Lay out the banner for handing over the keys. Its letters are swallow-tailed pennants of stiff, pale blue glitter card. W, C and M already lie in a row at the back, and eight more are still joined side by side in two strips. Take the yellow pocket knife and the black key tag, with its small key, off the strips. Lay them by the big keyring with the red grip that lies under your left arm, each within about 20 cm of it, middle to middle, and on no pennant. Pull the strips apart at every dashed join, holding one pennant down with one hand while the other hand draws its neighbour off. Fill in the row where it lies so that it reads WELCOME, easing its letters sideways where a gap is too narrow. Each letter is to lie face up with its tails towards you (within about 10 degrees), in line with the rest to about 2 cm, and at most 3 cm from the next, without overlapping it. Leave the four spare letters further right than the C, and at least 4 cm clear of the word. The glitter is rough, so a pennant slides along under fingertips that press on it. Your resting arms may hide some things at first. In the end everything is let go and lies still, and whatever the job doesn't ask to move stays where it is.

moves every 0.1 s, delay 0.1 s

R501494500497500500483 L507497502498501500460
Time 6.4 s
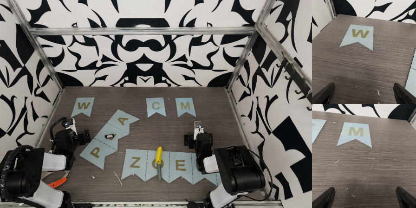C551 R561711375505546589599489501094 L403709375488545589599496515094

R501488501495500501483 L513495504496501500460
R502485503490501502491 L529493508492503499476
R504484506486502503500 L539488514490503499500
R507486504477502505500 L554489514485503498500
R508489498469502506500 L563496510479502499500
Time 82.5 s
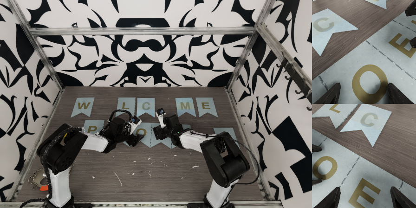C551 R513711379464570562587501549077 L482720379558559555569500427076

R502509492505497502500 L498503495498500503500
R499500498505497502500 L498502495498500502500
R497496501504497502500 L498502495
R498499500503498501500 L498502495
R500501498 L499502496
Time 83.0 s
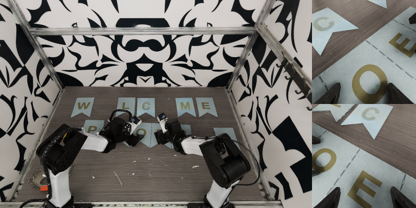C551 R513713378463567564587501550077 L482720379558560555569500428076

R500502497 L499502496
R500503497 L500502497
R500502497 L500502497
L500502498
L500502498
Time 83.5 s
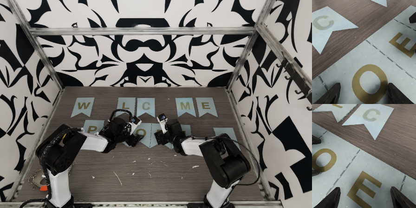C551 R513713377462566565586500551077 L482720379557561555569500428076

L500502498
L500502498
L500502498
L500502499
L500502499
L500502499
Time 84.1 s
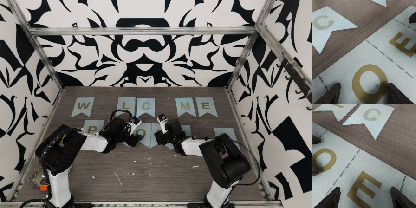C551 R513714377462566564586500551077 L482720378557561555569500428076

L500502499
L500502499
L500502499
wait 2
R500501502501500501500 L500502500
R500503504503501501500
R501514502501501500500 L500506499
R503526499498501499500 L499510498499500501500
R505530494495500497500 L496518494496500503500
R506527490493500497500 L493525490493500505500
R518533482488503493500 L484543478486499510500
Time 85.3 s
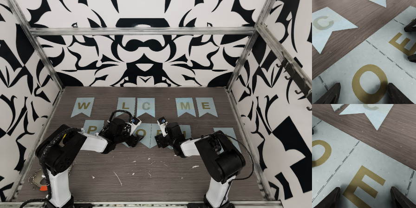C551 R514720376462567563586500551077 L482720378558560555569500428076

R533552471481506488500 L476561466479499514500
R535551472484505490500 L472567461476499516500
R535549473488504491500 L469572457474498518500
R542550469486504491500 L469571457474498518500
R548551466483505490500 L469571457474498518500
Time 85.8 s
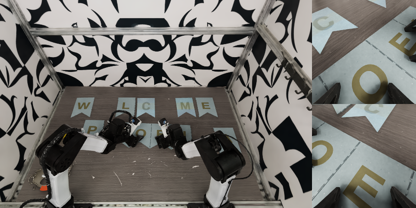C551 R515719375458562566585501553077 L482720378558560555569501427076

R545545466483504491500 L469571457474499517500
R537539465483502493500 L469571457474499517500
R528539455482501493500 L470571457474499517500
R522540448481502492500 L469571457474498518500
R518539440482503491500 L469571457474498518500
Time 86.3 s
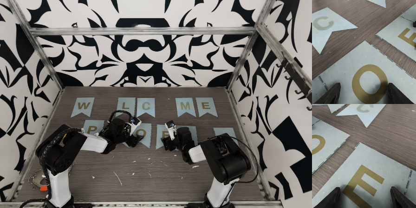C551 R523719372458560568585501552077 L482720378558560555569501427076

R517538436483503491500 L469571457474498518500
R516538432483503491500 L480551472482499512500
R516538431484502490500 L491530487491500506500
R519542428482503488500 L497515495496501502500
R523546425480503486500 L503501504501501499500
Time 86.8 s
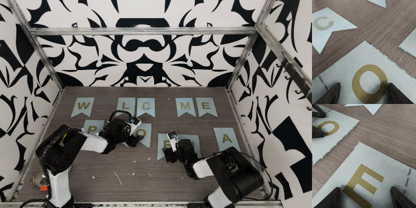C551 R524719355460560569586500550077 L482720378558560555569501427076

R529550422476503482500 L501493502500500500500
R536553418473503478500 L500484500499500502500
R534547424474503477500 L494473501
R533542429475504477500 L489463504499498502500
R519532442482503482500 L477458512501496500500
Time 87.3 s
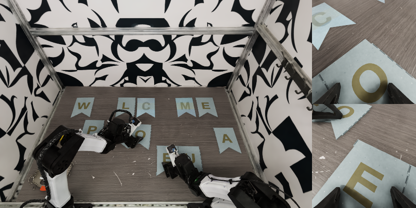C551 R523720336461566564586500552077 L480719374556566551568499426076

R507522455489502487500 L469455518503494499500
R499518466493501490500 L457463522504492498500
R494513476496501492500 L452473520504492498500
R495513481496500492500 L457488515504494498500
R497513484496499492500 L463500510503495499500
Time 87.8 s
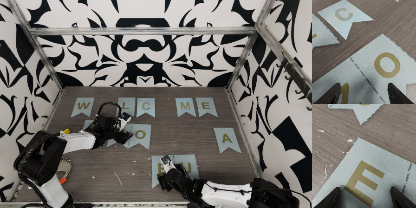C551 R516720324460568562584500555077 L463714377548569554575499434076

R503509493497501494500 L477505509504498498500
R508506499499502495500 L486504512506499497500
R505502502500502497500 L494497515507499496500
R501498503501502499500 L499491517508499496500
R501492501500501499500 L500488516507499496500
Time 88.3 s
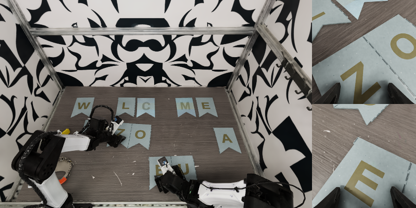C551 R514720324460568562584500555077 L456720375547571553576499435076

R501486500500500499500 L499488515507499497500
R501483501 L499488515507499497500
R500483501 L499488515506498497500
R501490501499500497500 L500488514506498497500
R503494501499501496500 L501489512505499497500
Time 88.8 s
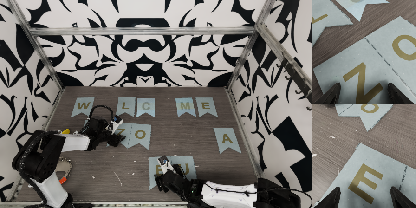C551 R514715323458567562583501555077 L456719377547570554576500435076

R502496501499501496500 L502490509504499498500
R501495502 L502493507503499498500
R500494503 L502495505
R500494503 L501496504
R499494503 L501498502
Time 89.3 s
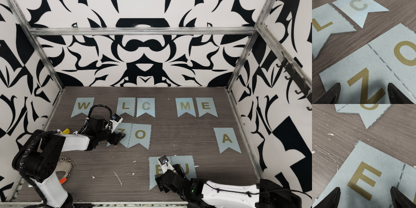C551 R515715323460569561583500555077 L456717379548567557576501435076

R499494503 L501498501
R499494503
R500497502
R501499501
hold
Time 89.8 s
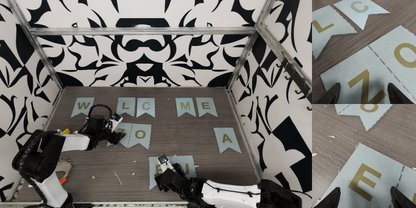C551 R514714323460569561584500555077 L456717379548566558577501436076

hold
hold
hold
hold
hold
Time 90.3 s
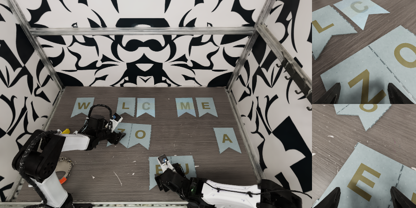C551 R515714324461569561584499554077 L456717379548566558577501436076

hold
hold
R495489506
R491478512500501501500
R481474524500503501500
R475481532499503500500
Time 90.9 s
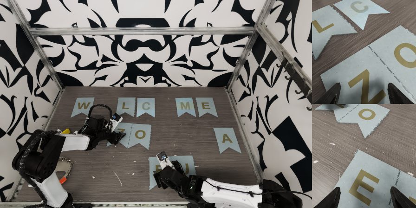C551 R511706328461566564586500551077 L456717379548566558577501436076

R468492545499504498500
R461495555499504499500
R454494565501504503500
R451493570503504505500
R457496567503503505500
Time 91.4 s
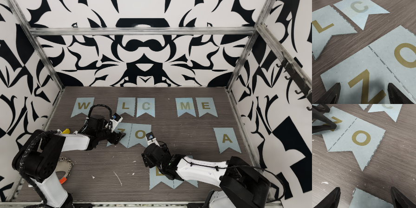C551 R498706352472569567591496541077 L456717379548566558577501436076

R463498563502503505500
R471503553502502504500
R475510545501501504500
R483520529500500502500
R487525520
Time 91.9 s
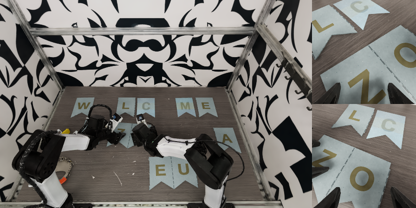C551 R487708374475567570594498535077 L456717379548566558577500436076

R491517510
R493508506501498503500
R494499505502498504500
R494498504502498504500
R496500503501498503500
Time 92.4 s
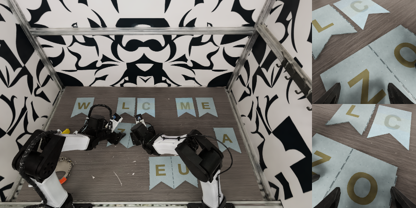C551 R485712376476567570594498535077 L456717379548566558577500436076

R497501502
R498502500
R499504499
R499505498
R501505498
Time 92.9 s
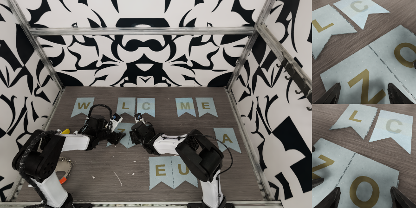C551 R484712377473565571593500536077 L456717379548566558577500436076

R502504498
R502503498
R502503498
R502502499
hold
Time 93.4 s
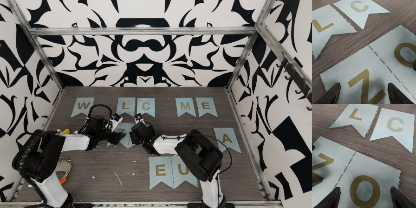C551 R484713376473566570593500537077 L456717379548566558577500436076

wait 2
R499503500501501500500 L500499502
R497507501502501500500 L501499503502500500500
R499517499501501499500 L501510501500500500500
R502526498500501497500 L500521498498500501500
R505526494497500496500 L497527494496500502500
R506523492496500496500 L494532488493499503500
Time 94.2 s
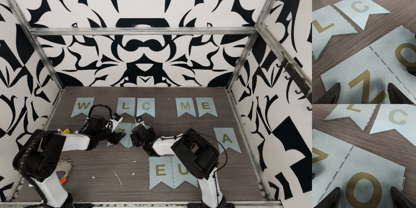C551 R485719376474567570593499536077 L456719379547567557577500436076

R523534484491501489500 L489540476487499506500
R541553475485502482500 L484552464481498508500
R543551476488502483500 L482557458478498509500
R545549477491502483500 L481562452475498510500
R552550474490502483500 L481562452475498510500
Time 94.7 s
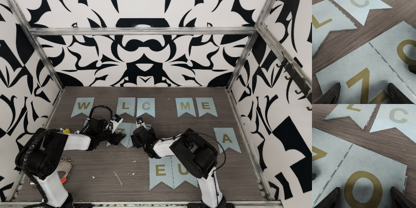C551 R485720376471563572593501537077 L456720379547567557577500436076

R560551472487502482500 L481562452475498510500
R558542477488502484500 L481562453475498510500
R549532483490500488500 L481562453475498510500
R549533483488497488500 L481562453475498510500
R553535484487496488500 L482562453475498510500
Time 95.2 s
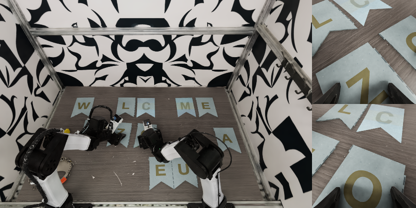C551 R496719376471559575593500536077 L456720379547567557577500436076

R560535486486495489500 L481562453475498510500
R562535487486495489500 L481562453475498510500
R561535487485496490500 L488544469483499507500
R557535486485496490500 L496527485492500503500
R550535484485497491500 L500514494498501500500
